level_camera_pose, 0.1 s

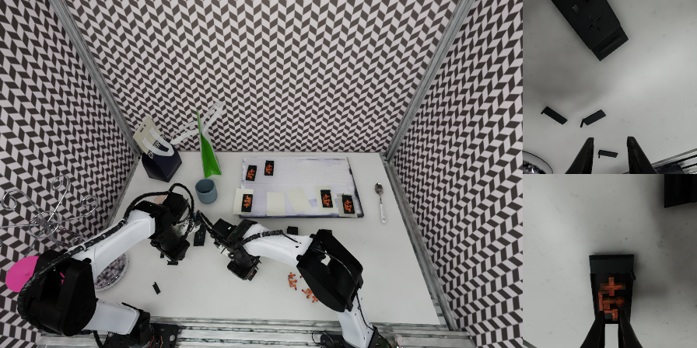R -63 849 307, -3 100 2, 56 0 83, 9. L -284 812 342, -1 100 -1, 82 0 -58, 32. Camera 881, -1 77 64, 100 2 0
R484712327497600502556500583009 L429703336499600499582500442032

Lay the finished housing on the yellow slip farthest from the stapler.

R485711327500600501556499583009
